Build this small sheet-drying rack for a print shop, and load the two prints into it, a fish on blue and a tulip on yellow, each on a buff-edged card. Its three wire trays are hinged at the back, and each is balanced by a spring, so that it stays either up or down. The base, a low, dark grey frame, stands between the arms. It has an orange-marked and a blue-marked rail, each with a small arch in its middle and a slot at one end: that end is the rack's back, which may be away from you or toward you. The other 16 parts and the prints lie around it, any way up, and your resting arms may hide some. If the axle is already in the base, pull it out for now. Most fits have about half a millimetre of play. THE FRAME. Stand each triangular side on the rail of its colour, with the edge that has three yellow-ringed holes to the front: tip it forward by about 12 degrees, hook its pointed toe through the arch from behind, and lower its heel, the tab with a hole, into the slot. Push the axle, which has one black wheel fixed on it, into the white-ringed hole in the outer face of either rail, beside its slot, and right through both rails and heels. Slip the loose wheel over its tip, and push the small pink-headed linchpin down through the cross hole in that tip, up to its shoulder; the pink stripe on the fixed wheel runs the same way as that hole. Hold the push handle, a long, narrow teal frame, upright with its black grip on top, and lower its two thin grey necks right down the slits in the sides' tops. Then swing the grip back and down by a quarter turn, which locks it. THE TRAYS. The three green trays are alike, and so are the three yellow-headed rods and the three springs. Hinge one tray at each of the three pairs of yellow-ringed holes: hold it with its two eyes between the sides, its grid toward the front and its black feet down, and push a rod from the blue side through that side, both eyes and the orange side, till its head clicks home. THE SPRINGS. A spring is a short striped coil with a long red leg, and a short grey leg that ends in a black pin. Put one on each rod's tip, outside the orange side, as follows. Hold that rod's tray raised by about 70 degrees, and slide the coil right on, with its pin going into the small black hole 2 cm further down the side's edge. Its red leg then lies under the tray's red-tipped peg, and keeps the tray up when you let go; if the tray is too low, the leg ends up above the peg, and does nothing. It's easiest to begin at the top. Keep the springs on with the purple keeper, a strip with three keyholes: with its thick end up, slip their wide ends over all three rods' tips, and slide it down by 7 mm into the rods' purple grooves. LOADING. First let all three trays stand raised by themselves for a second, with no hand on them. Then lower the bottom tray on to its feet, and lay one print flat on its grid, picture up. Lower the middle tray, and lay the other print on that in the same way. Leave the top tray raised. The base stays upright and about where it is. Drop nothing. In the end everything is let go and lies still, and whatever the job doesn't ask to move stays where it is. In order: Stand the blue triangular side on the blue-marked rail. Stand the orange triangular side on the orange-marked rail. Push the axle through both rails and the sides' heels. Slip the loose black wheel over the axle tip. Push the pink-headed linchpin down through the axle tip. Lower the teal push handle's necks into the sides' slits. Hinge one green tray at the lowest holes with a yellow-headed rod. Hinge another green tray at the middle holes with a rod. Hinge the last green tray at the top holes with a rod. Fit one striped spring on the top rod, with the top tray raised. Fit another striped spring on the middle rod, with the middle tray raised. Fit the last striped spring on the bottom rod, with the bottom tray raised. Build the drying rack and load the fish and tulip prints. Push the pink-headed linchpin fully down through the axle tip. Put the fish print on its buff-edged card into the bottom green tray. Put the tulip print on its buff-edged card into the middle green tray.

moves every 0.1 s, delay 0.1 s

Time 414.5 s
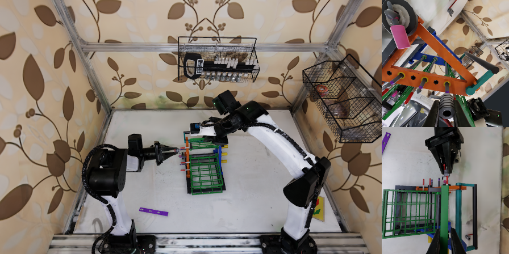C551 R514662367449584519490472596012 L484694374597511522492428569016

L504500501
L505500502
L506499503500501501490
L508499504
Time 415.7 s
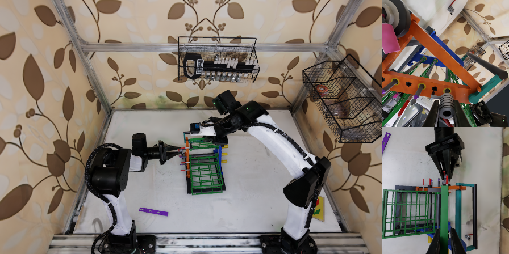C551 R514662367449584519490472596012 L489694375597511521493427568016

L508500503
L508500503
L508500503
L509500503
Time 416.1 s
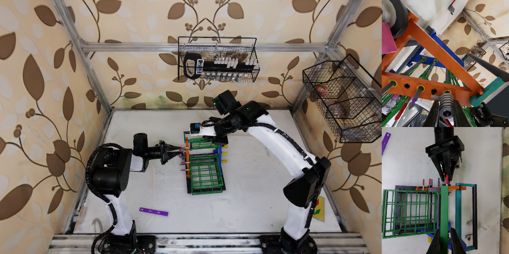C551 R514662367449584519490472596012 L490694375597512521494428569016

L509500503
L508500503
L506500503
L505500503
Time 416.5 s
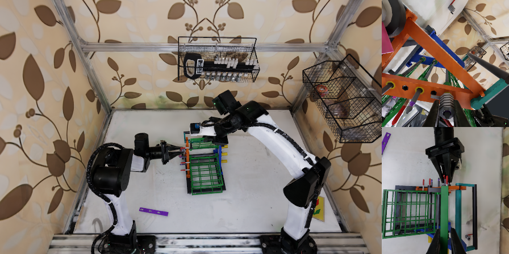C551 R514662367449584519490472596012 L491694375597512521493428569016

L505500503
L505500503
L504500503
L502500502
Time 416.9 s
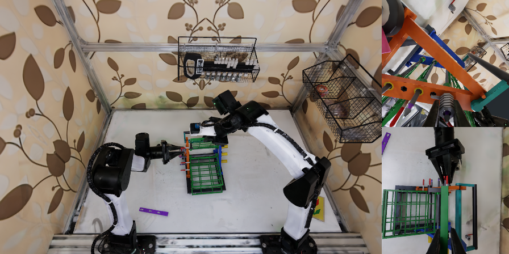C551 R514662367449584519490472596012 L492694375597512521494428569016

L500500502
L500500502
hold
L500500500
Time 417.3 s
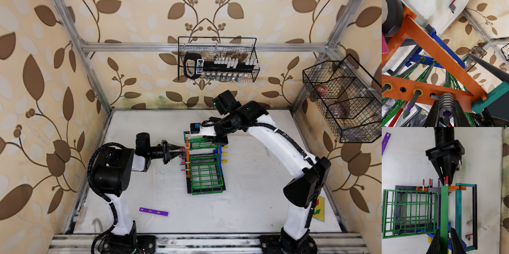C551 R514662367449584519490472596012 L492694375597512521494429570016

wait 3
R497498503505500501500 L500500500500500500514
R494496505509500502500 L500500500500500500506
R495498501512501502500
R497502498513501502500 L498499500
